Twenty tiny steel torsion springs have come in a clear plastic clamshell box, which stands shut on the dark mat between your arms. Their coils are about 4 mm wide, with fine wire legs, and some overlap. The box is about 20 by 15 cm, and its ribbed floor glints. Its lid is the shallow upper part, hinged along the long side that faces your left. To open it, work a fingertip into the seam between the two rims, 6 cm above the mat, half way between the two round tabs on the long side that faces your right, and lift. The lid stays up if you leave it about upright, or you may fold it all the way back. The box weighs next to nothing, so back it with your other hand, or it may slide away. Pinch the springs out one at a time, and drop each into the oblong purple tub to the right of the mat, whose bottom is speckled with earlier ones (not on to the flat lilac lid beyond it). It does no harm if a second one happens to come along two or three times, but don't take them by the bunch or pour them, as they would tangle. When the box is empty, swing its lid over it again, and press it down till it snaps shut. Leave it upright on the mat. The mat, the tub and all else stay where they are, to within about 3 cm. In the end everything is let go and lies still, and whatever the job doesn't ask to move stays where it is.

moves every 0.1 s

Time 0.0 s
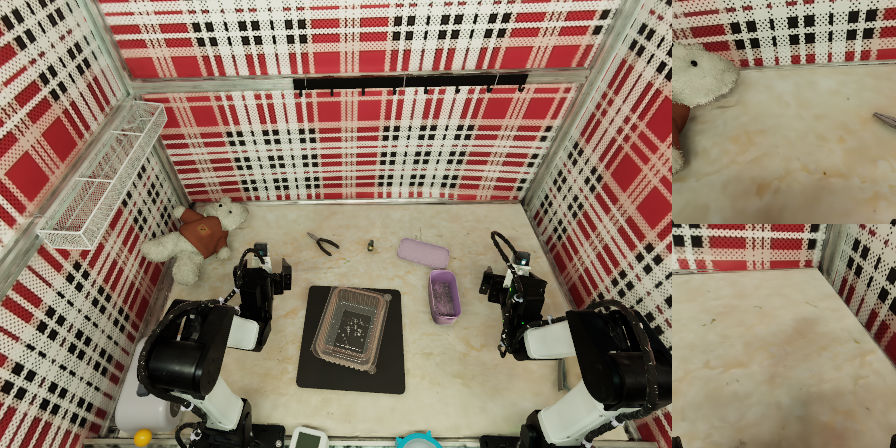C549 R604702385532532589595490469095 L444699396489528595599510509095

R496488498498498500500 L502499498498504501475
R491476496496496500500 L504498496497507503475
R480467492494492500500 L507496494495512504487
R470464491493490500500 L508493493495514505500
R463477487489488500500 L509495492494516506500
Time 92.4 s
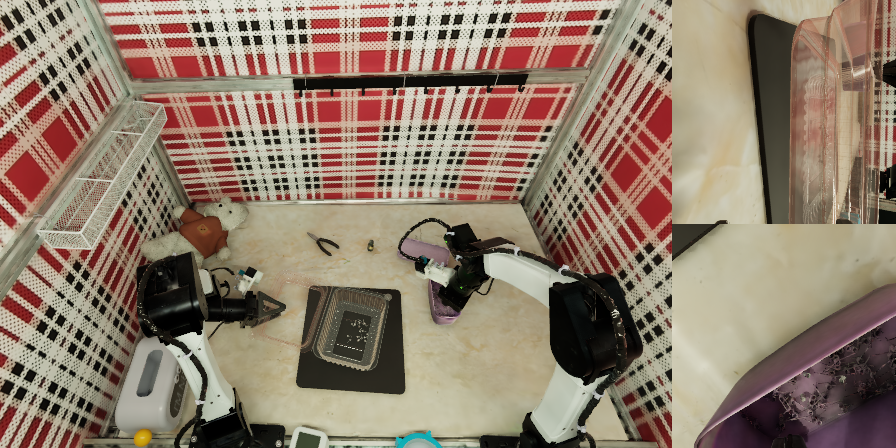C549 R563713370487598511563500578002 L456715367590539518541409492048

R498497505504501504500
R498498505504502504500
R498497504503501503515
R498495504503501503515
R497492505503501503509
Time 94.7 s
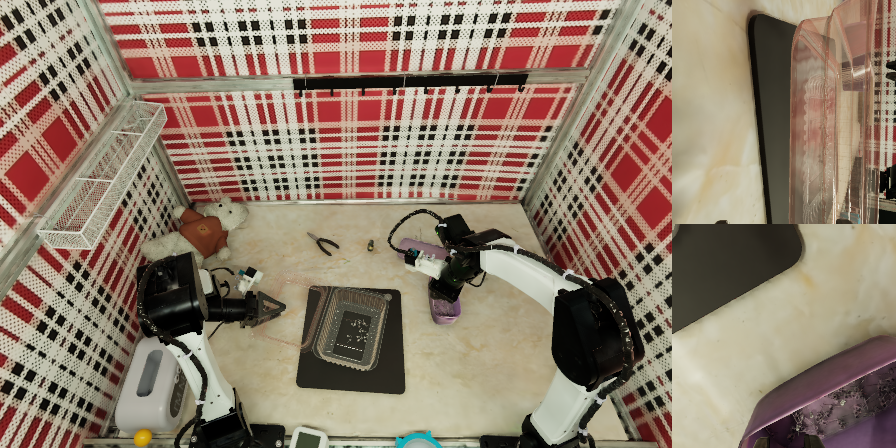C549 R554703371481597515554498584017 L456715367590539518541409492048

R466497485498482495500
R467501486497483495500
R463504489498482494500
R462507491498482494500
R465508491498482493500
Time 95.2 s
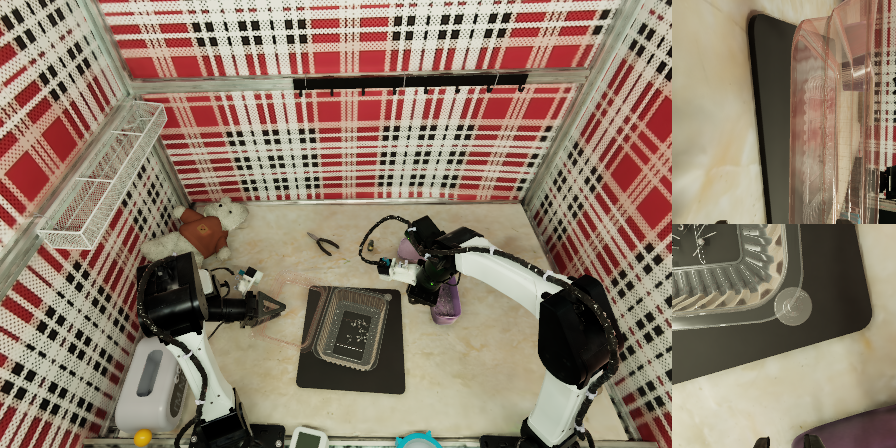C549 R538701367481598510535497594017 L456715367590539518541409492048

R464508490498482493500
R464507489498481493500
R466508490498482493500
R465508488498481493500
R464509488498481493500
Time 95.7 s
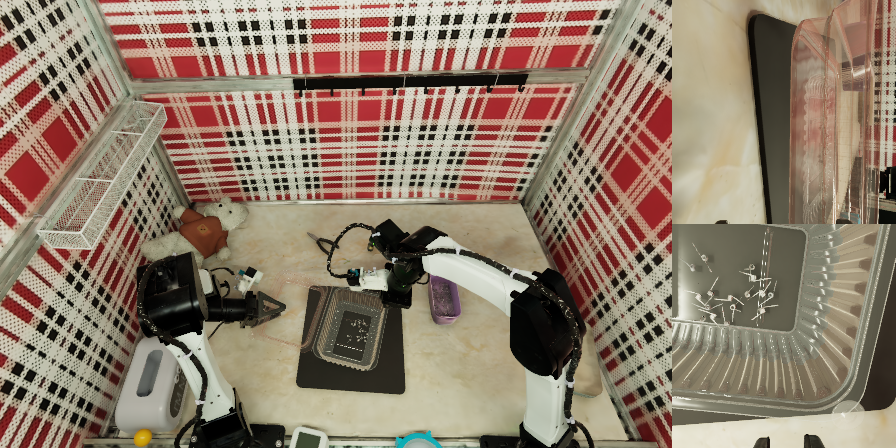C549 R522701364482598506514497599017 L456715367590539518541409492048

R467509488498482493500
R465510487498481493500
R466510486498481492500
R468511488498482492500
R474516486498484492500
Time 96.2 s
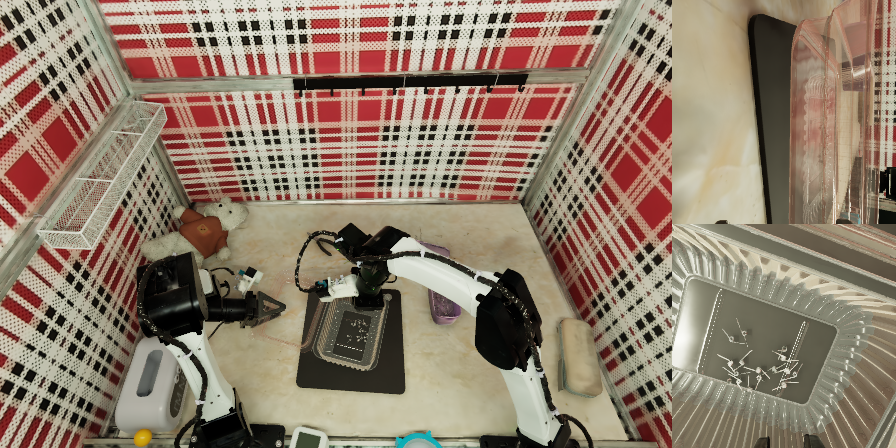C549 R505701362482598503493496600017 L456715367590539518541409492048

R482520486498487492500
R488522488498489492500
R489521490499491493500
R493517494499493494500
R496517494499495495500
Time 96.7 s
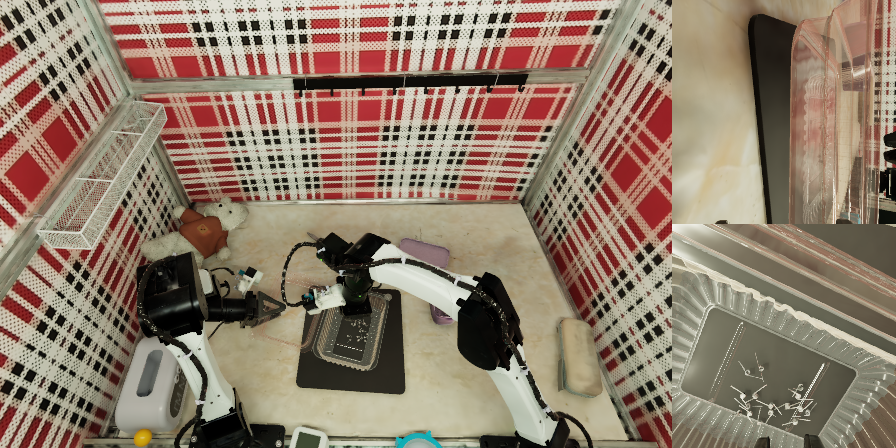C549 R500704359485599500484498599017 L456715367590539518541409492048

R498518495500496495500
R498520495500496496500
R498522494499496495500
R498524493499496495500
R498524494499496496500
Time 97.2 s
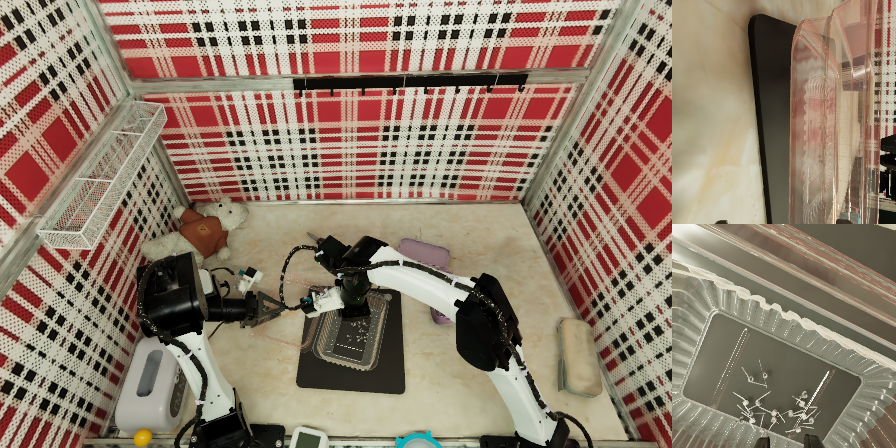C549 R499705358486599500483498599017 L456715367590539518541409492048

R499524494499497495500
R500522495499497495500
R500518496499497495500
R501518496499497495500
R501518496499497495500
R501518496499497495500
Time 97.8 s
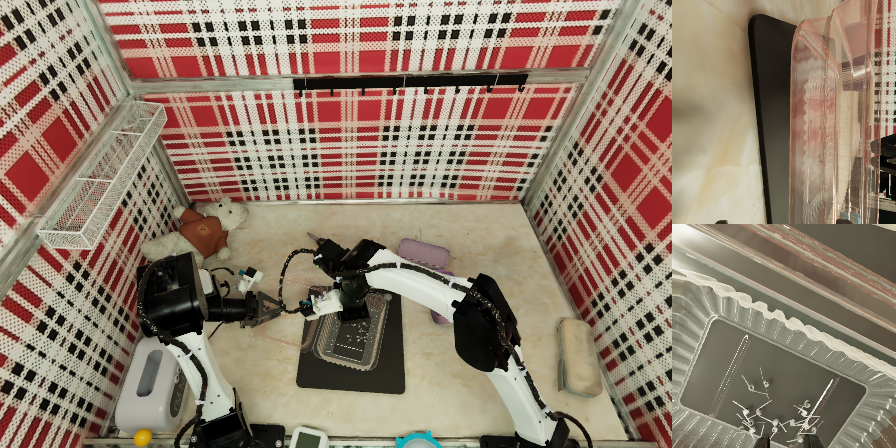C549 R498708357486599500482498598017 L456715367590539518541409492048

R501516496499498496500
R501510498500498497500
R501503500
hold
hold
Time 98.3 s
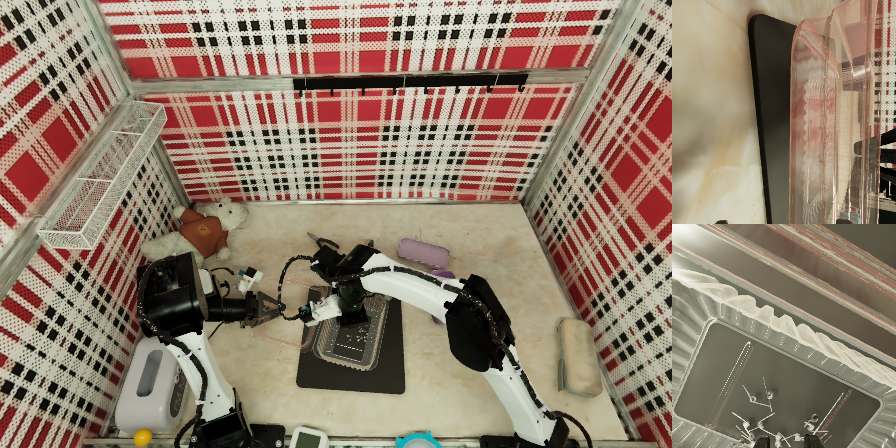C549 R498711357490599499480499598017 L456715367590539518541409492048

hold
hold
R499508497500502500500
R499517495499503500500
R499517495
R497516496500504501500
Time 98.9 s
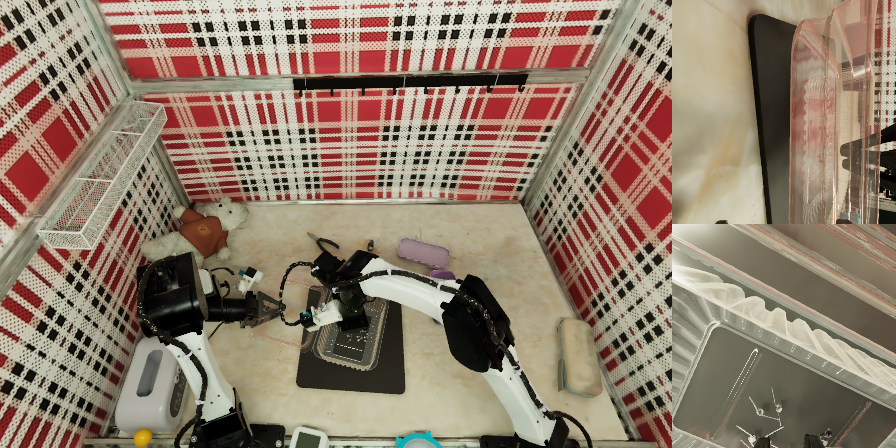C549 R499716355491600498480500598017 L456715367590539518541409492048

R495514498501504502500
R496515497500504502500
R496512497500504502500
R496508499501504502500
R496508499500504501500
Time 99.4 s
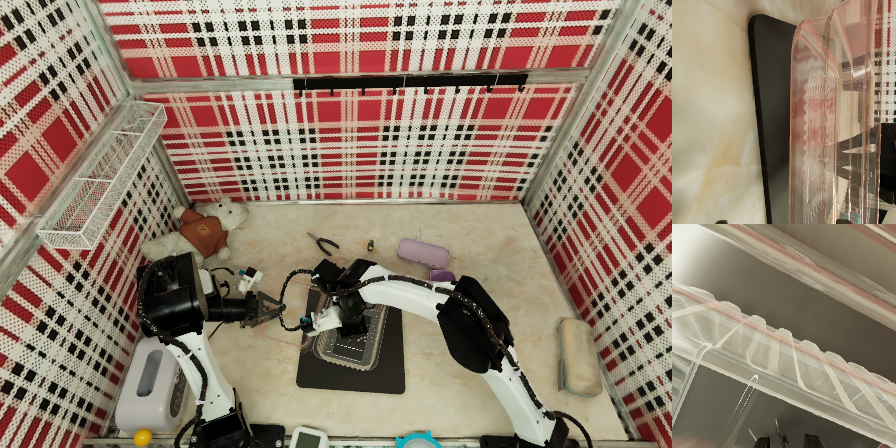C549 R498721354490600499482499598017 L456715367590539518541409492048

R497508499500503501500
R497509499
R499511499
R499510499
R499507499
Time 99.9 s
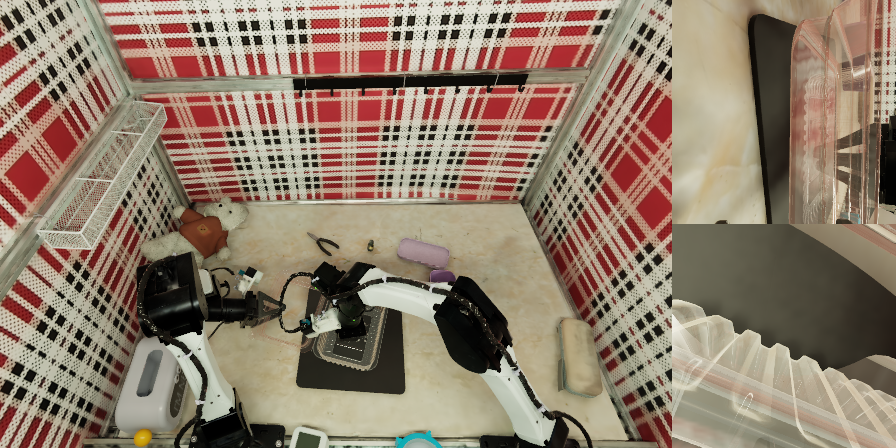C549 R498723354489599499482499598017 L456715367590539518541409492048

R499504499
R500504498
R500503498
R500504498
R501504498
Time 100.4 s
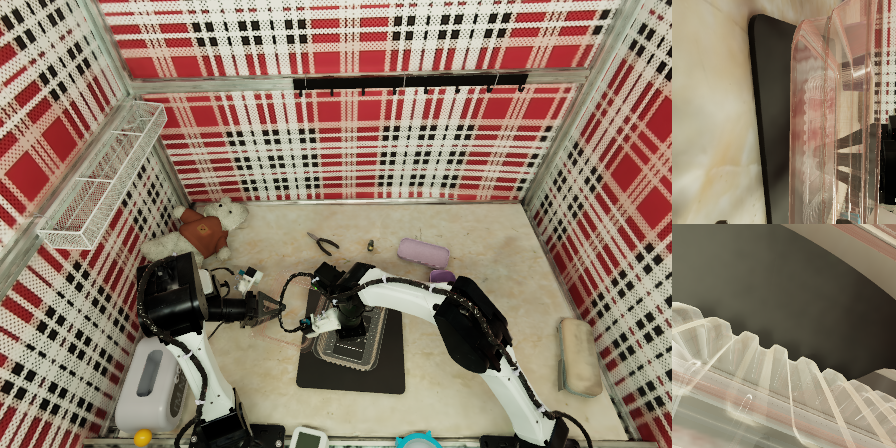C549 R498723354489599499484499599017 L456715367590539518541409492048

R501504498
R501503498
R501503498
R501503498
R501503498
R501503498
R501503498
R501503498500500500495
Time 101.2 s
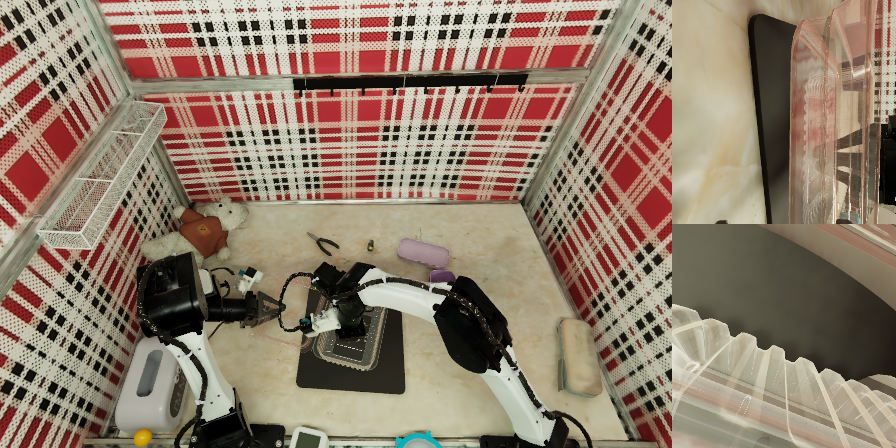C549 R498723354489599500485499599016 L456715367590539518541409492048

R501503498500500500495
R501503498499500499495
R502503498499500499495
R502503498499500499495
R502503499499500499495
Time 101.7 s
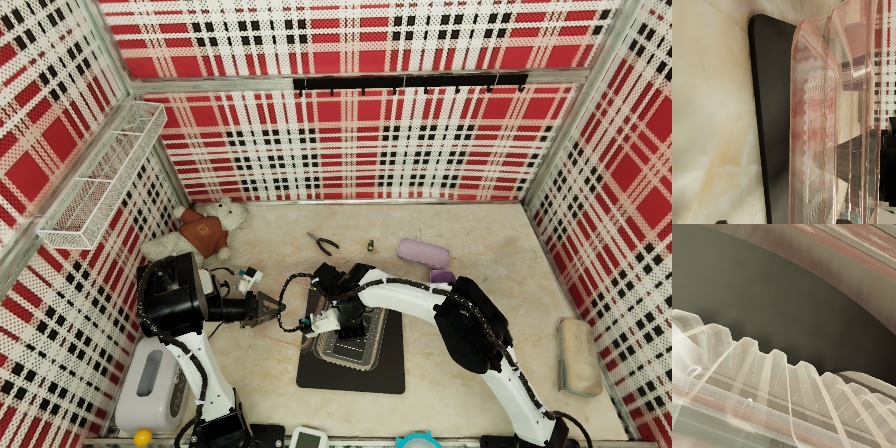C549 R497723354489599500485498599004 L456715367590539518541409492048

R502503499499500499495
R502503499
R502503500
R502503500
R502503500
R501495500500500499509
R501487500
R502475500
R502463501
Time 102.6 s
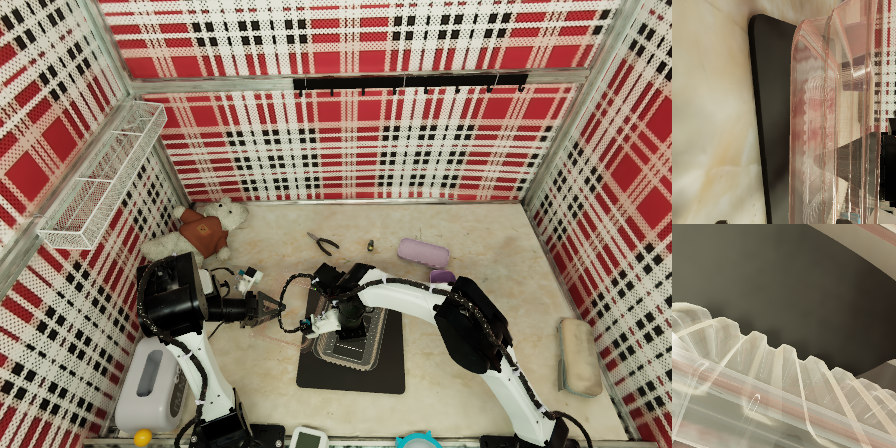C549 R498723353491600498485500599000 L456715367590539518541409492048

R504457504
R506454507
R507462506502500502500
R504464506503499503500
R499464508504499505500
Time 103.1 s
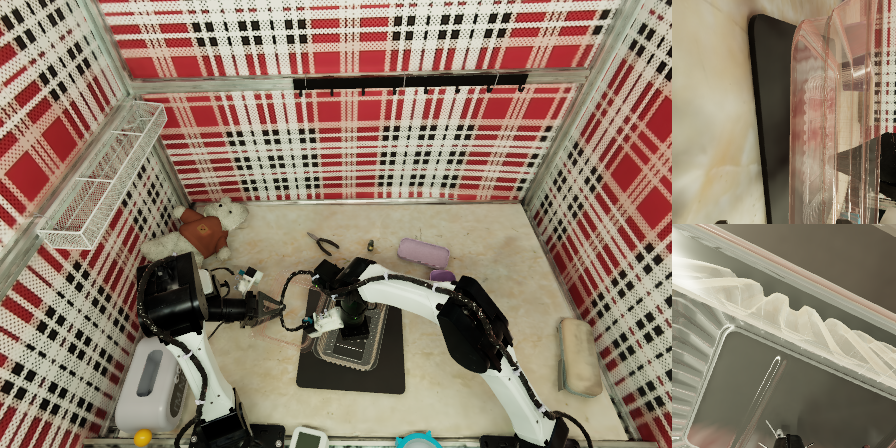C549 R501720352495600495486505599000 L456715367590539518541409492048

R495464509505499506500
R494464509505499507500
R494464510505499507500
R495467509505499507500
R496475506504499505500
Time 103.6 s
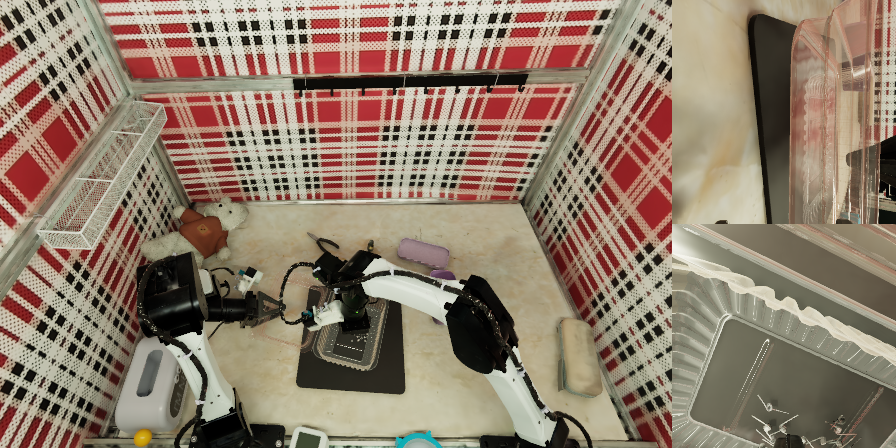C549 R500712354491600498485501599000 L456715367590539518541409492048

R498487502502499503500
hold
R501506498
R501506499
R501506499
R500505499
R500505499
R501505499
R501505499
R500505499
R501505499
R505493501499503499500
R509482502500506500500
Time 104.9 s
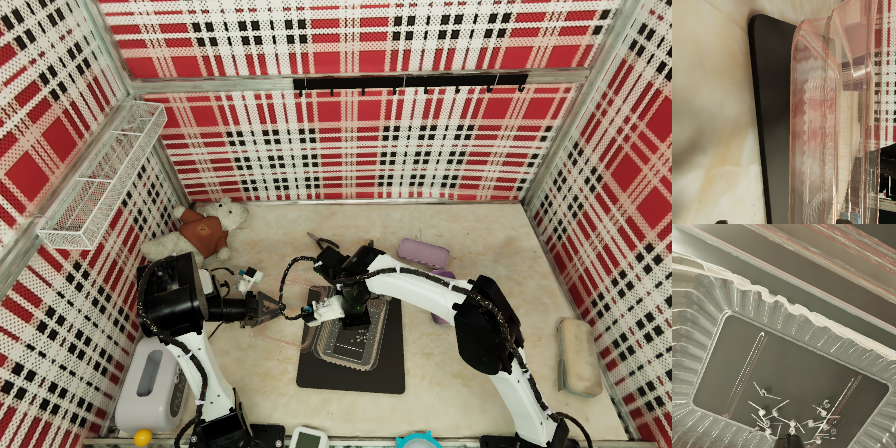C549 R500709354489599499484499599001 L456715367590539518541409492048

R524471508500513501500
R537459515501518503500
R545462518502521504500
R546469518503520505500
R543482515502518505500
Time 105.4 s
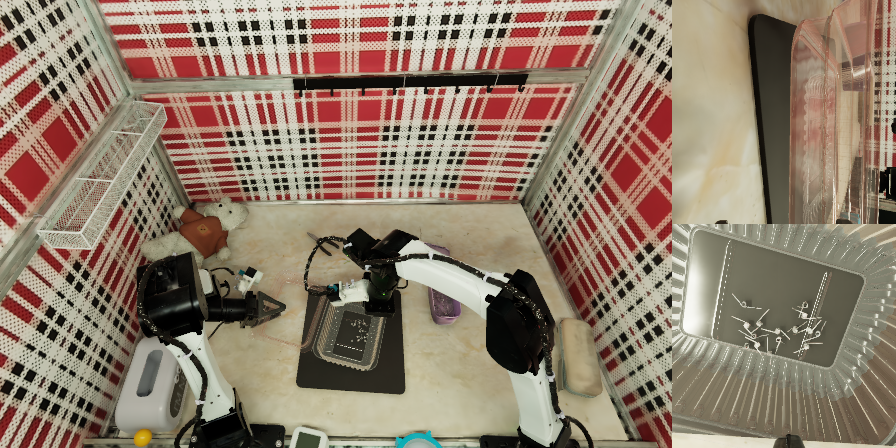C549 R517702359489599501505500600001 L456715367590539518541409492048

R526491511502513504500
R523492513503513505500
R525491515504513506500
R532489517504515507500
R524486516505513507500
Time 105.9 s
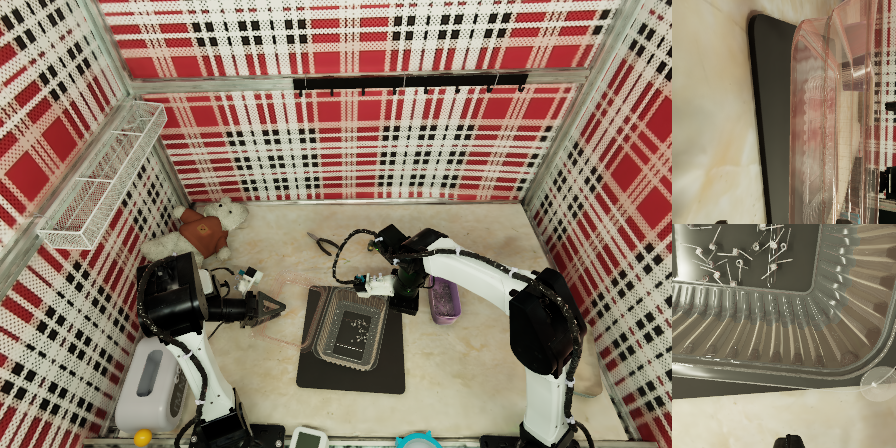C549 R531704362490599502521501598000 L456715367590539518541409492048

R523486517505513507500
R525488516505513506500
R531490516504515506500
R525489514504512506500
R525489515505512506500
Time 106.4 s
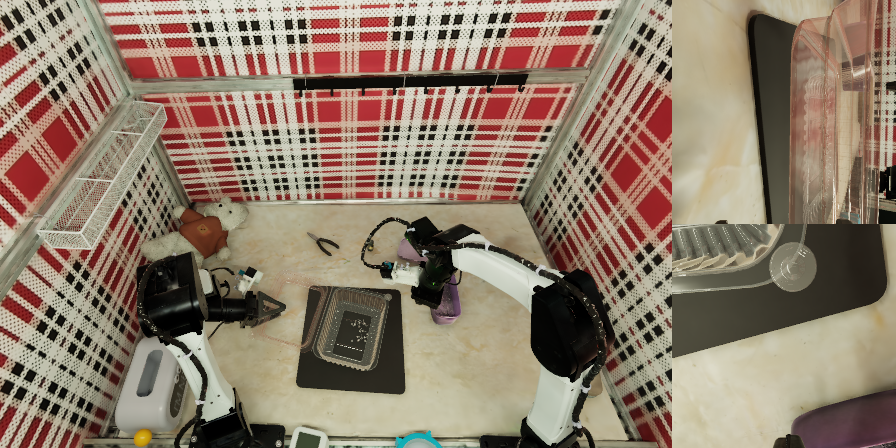C549 R545704367488599505537500593001 L456715367590539518541409492048

R526489516505513506500
R532490517504514506500
R524490515504512505500
R520496514505512505500
R515502511505511505500
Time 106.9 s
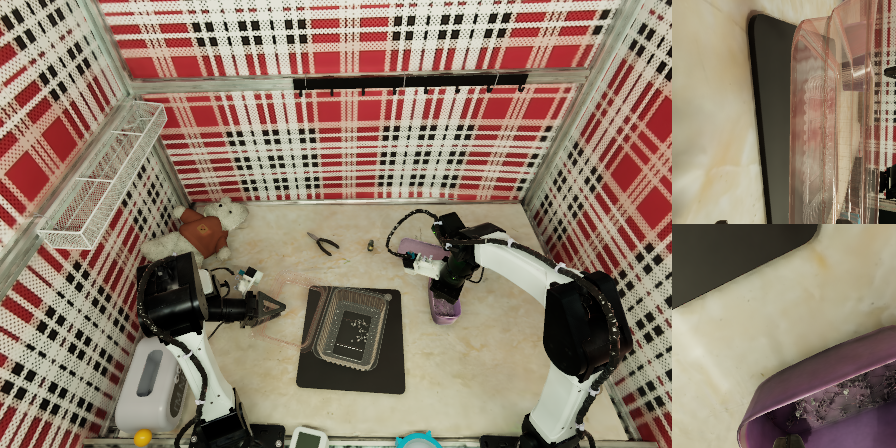C549 R557705370487599508551500586001 L456715367590539518541409492048

R515505510505511505500
R515502513505511505500
R510497513506509505500
R503497512506506505500
R499499509505505504500
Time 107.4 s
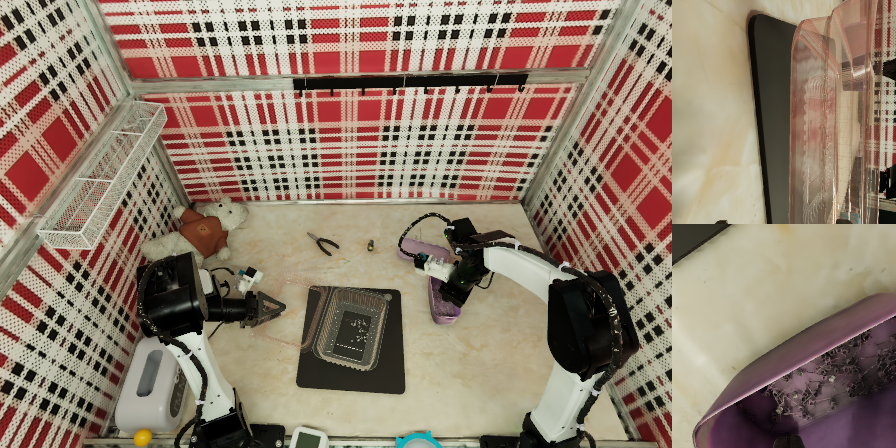C549 R563710371486599509559500581001 L456715367590539518541409492048

R498499507505505504500
R498500507505505504500
R498501506504505504500
R498500507504504503500
R498500507504504503500
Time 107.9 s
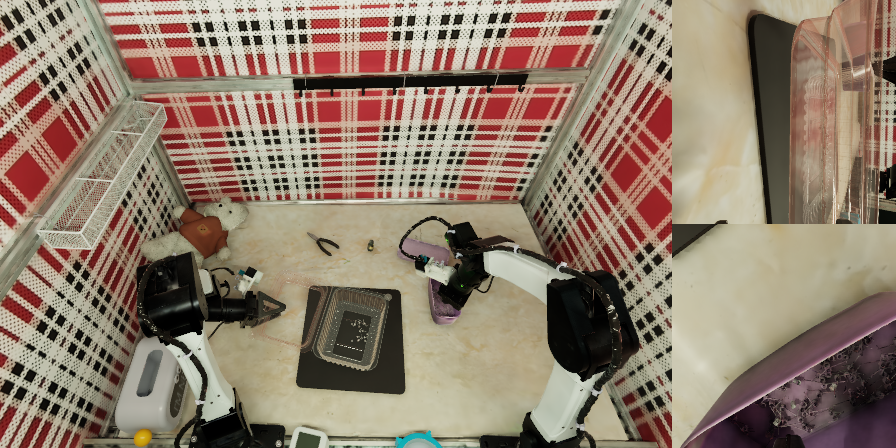C549 R563713372486598511561500579001 L456715367590539518541409492048

R498499507504504503517
R499498505503503503517
R499495505503503503509
R498495505503503502500
R498495504502502502500
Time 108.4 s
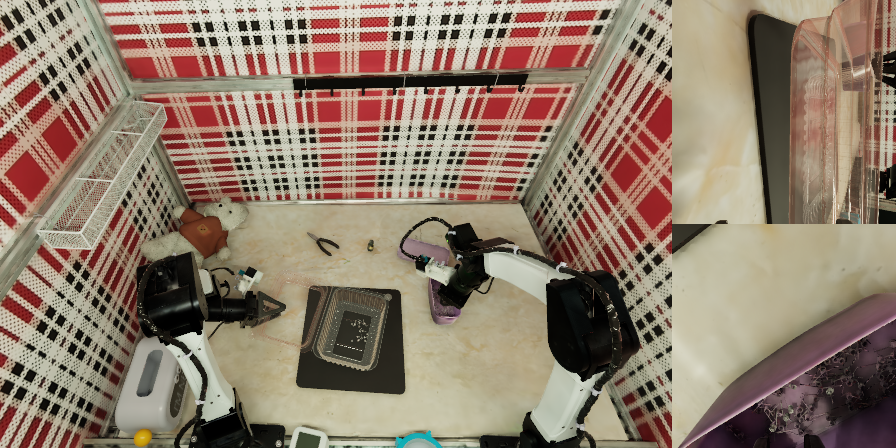C549 R563714372485598513562499578017 L456715367590539518541409492048

R498495504502502502500
R498495503502502502500
R498495503502501502500
R499495502
R500496501
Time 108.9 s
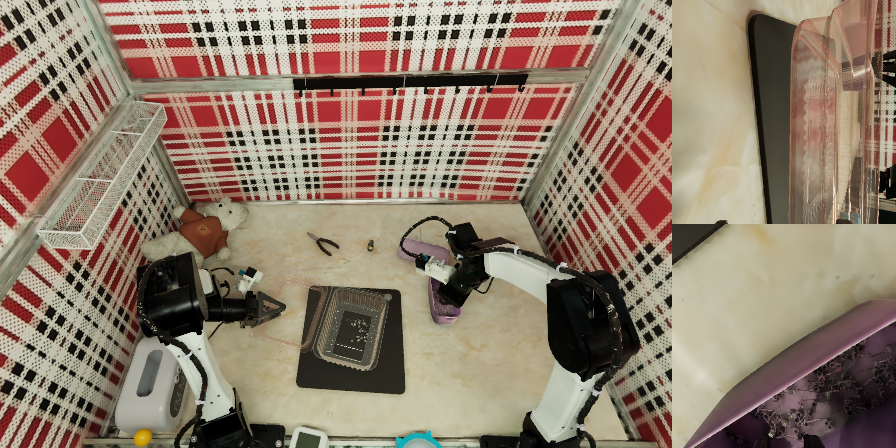C549 R563713373484598514563499577017 L456715367590539518541409492048

R500496501
R500498500
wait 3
R497489499500497499500
R494477498500493499500
R483470494500486498500
